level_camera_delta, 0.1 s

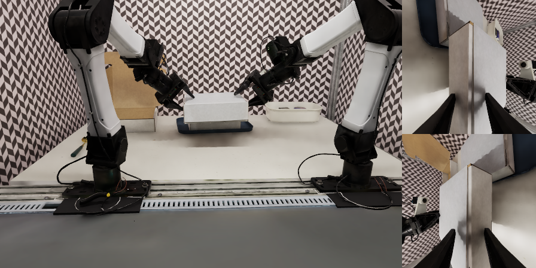R 140 179 962, -71 59 39, 65 76 4, 48. L -51 187 953, 65 62 44, 67 -74 3, 49. Camera 340, 0 30 95, 100 0 0

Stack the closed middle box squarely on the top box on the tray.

R472469524502482512499 L530463526505514485499
